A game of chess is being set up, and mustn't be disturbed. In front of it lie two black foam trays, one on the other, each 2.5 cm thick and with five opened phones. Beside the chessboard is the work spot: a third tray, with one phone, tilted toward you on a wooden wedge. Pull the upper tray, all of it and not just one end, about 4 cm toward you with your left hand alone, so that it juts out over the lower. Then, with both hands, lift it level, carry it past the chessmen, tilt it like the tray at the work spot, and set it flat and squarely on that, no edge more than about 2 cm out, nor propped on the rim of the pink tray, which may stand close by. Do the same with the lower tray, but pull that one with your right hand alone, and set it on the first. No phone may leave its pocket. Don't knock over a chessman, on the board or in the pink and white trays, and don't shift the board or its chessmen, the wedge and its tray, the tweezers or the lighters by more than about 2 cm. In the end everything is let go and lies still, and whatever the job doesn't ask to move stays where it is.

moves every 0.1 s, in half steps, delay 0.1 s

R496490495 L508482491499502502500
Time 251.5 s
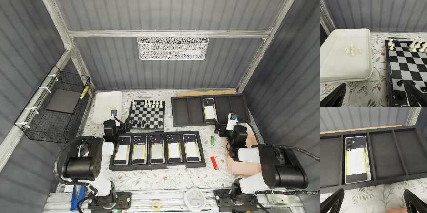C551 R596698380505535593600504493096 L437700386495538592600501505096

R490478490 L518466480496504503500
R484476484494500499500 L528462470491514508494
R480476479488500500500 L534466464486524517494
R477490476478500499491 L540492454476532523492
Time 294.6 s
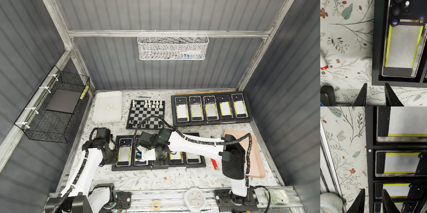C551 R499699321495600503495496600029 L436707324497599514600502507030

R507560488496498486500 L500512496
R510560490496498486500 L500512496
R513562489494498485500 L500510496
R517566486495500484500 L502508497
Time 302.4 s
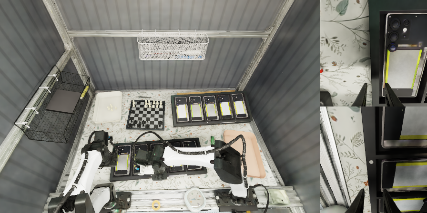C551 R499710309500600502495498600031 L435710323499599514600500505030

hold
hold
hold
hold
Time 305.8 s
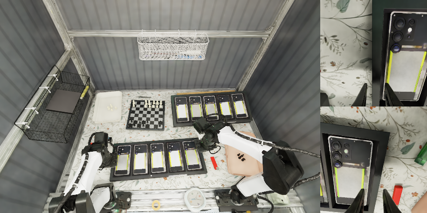C551 R557708342498599513598500519031 L435712322499599515600500508030

R507526508505516503500
R508530507504516500500
R509530508504516500500
R507524508504514500500
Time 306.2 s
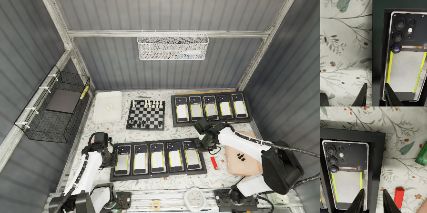C551 R558709342497599514599501514031 L435712322499599515600500509030

R508522507503510499500
R507518504501508498500
R508518502501508498500
R506518501499506497500
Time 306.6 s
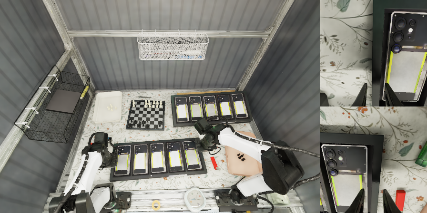C551 R558710343496599515599502512031 L435712322499599515600500509030

R507518499499506497500
R507516499
R504512500
R501504503
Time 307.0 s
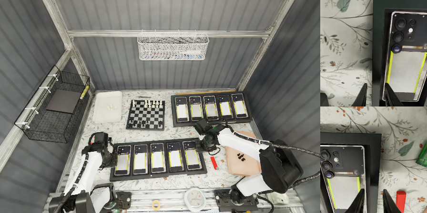C551 R558712343498599515600501510031 L434712322499599515600500509030

hold
hold
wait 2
R502508501497500498500 L499506497493500501500
R505516503495502497500 L499514497487500499500
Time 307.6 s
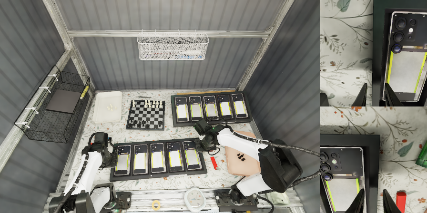C551 R558712343498599515600500509031 L434712322499599515600500509030

R503520504493502496500 L498516499483498497500
R500518504493500496500 L498512503483498497500
R497514505495500497500 L499504511488500498500
R495510509495500497500 L496496519494500499500
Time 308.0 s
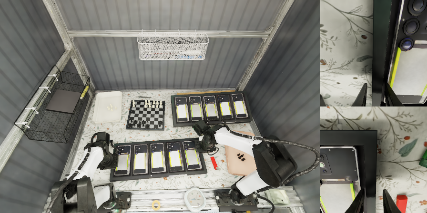C551 R560717342502600509600497508031 L435717320500600501600500509030

R494500510 L496494519
R493494512 L497494517
R494490510510498506486 L497496517521500503487
R494490510518498513486 L495498518538502505487
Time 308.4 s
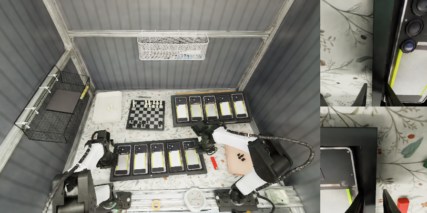C551 R560718342503600508600496508025 L435717320501600499600499509025

R497494510516498512492 L494502515536502506493
R502496508513498505500 L493500512521502503500
R502500508508498502500 L493506512508500502500
R502506508506498501500 L495508513506500501500
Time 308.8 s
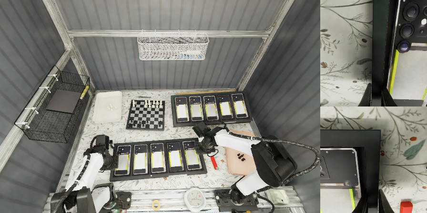C551 R559718343498599513600500508018 L435718321500599513600499509018

R501504507506498501500 L497506510
R498504508 L500500509
R498504508504498500482 L499498506503502502482
R498502508504498500482 L499498506503500502482
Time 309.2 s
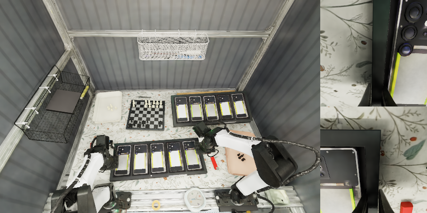C551 R558719343498599513600501509015 L435719321500599513600499509015

R501504507505498498485 L496498507503500504486
R501504507505498498485 L496498507503500504486
R501502507505498498485 L494498506503500504486
R501498507 L497492505
R501492507 L497486505
R501480507 L497474505
R501468507 L497462505
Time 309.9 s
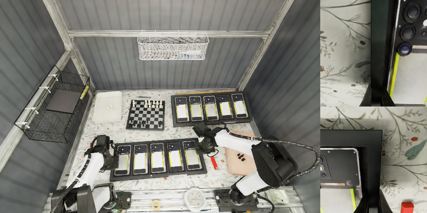C551 R558719343498599513600501509015 L435719321499599513600499509015

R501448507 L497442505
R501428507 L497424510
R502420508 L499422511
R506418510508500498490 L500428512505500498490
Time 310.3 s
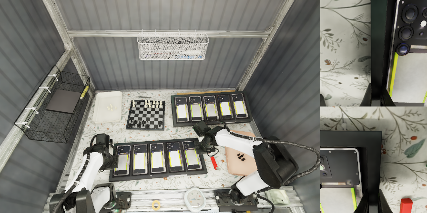C551 R558713344497599515600501509000 L434711323497599515600501509000

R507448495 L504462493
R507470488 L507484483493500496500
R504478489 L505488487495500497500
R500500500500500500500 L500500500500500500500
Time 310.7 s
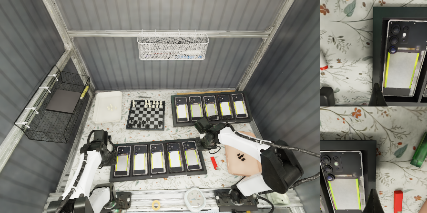C551 R559710344499599516600499508000 L434708322497599515600501509000

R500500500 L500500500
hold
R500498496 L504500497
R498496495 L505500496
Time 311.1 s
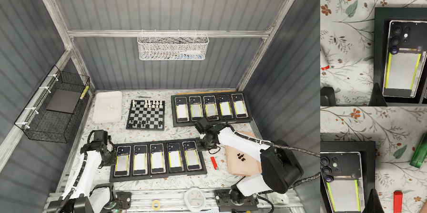C551 R559710345499598518600499508000 L434708323496599516600503509000

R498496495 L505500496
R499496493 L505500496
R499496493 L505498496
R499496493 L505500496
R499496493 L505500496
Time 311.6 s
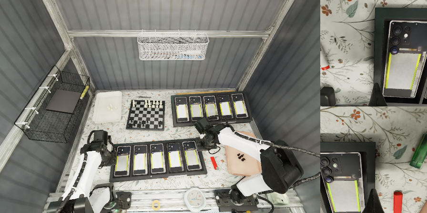C551 R559710345499598518600499508000 L434708323496599516600503509000

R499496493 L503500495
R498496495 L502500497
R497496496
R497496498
